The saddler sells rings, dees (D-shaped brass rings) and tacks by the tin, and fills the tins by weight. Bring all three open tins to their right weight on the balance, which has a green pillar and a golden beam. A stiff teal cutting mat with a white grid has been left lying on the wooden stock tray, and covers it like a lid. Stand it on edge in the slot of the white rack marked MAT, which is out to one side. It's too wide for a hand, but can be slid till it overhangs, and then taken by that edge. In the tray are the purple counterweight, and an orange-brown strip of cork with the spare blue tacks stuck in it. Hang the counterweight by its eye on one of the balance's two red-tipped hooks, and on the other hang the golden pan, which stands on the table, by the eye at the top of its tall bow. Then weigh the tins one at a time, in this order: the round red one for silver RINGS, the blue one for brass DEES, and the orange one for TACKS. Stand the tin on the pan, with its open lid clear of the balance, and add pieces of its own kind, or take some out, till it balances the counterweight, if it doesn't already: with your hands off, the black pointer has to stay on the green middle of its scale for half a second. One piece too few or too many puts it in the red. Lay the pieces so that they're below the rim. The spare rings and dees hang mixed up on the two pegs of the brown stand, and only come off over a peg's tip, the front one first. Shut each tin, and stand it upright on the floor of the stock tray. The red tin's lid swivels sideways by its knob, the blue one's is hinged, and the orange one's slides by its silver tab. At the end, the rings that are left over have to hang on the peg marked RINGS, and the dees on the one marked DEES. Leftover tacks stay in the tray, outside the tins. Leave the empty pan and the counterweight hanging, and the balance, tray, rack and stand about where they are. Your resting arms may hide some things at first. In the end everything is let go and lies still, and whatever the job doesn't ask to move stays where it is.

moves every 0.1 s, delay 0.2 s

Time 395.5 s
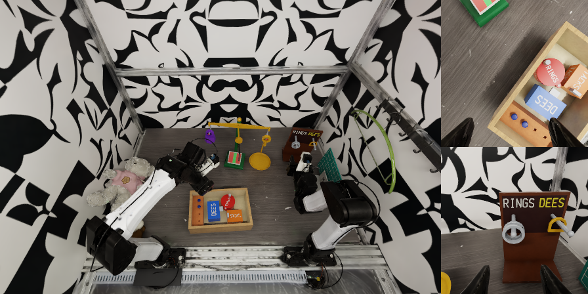C552 R597687389518502598598499482051 L486679350534590527564499423076

done
